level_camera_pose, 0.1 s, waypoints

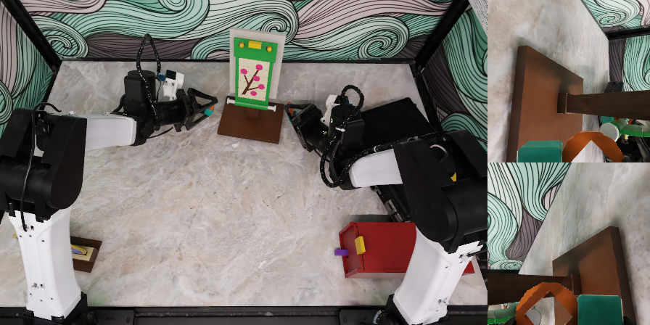R 132 631 470, -50 34 80, 41 90 -13, 59. L -83 634 498, 83 36 44, 41 -91 -2, 59. Camera 708, 1 88 47, 100 -1 0
R533658368450534580541590487059 L479658374583536544541409498059

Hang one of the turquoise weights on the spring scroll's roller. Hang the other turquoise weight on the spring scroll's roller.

R531655367447525581535594494019 L481655374585529544535406495019
